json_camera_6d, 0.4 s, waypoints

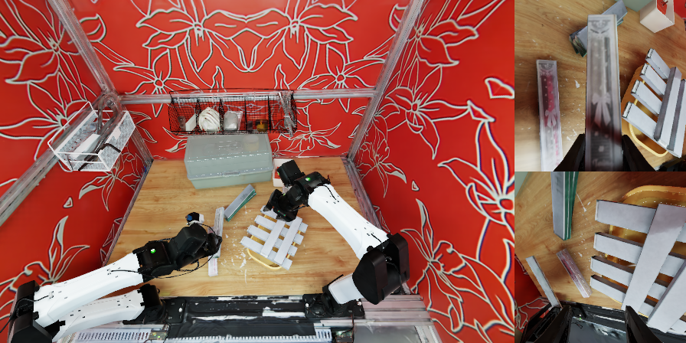R 53 149 755, -44 49 75, 82 57 10, 48. L -149 248 745, 40 5 92, 86 -38 -35, 32. Camera 859, -3 -67 -74
{"right": {"position": [0.053, 0.149, 0.755], "rotation": [0.379, -0.658, 0.651, 0.816, 0.569, 0.100], "gripper": 0.048}, "left": {"position": [-0.149, 0.248, 0.745], "rotation": [-0.327, -0.925, 0.195, 0.858, -0.377, -0.348], "gripper": 0.032}}

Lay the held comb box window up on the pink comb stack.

{"right": {"position": [0.074, 0.193, 0.777], "rotation": [0.486, -0.639, 0.596, 0.873, 0.384, -0.300], "gripper": 0.049}, "left": {"position": [-0.182, 0.304, 0.776], "rotation": [-0.182, -0.979, 0.089, 0.983, -0.178, 0.048], "gripper": 0.025}}
